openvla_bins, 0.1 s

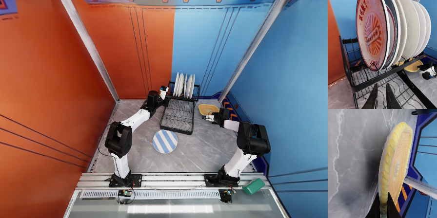R 448 68 909, 7 -14 99, 5 -99 -14, 10. L 45 -91 771, 70 -39 60, 71 44 -55, 16. Camera 795, 0 -65 -76

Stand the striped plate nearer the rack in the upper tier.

128 125 123 132 128 128 0 121 128 117 134 129 127 39
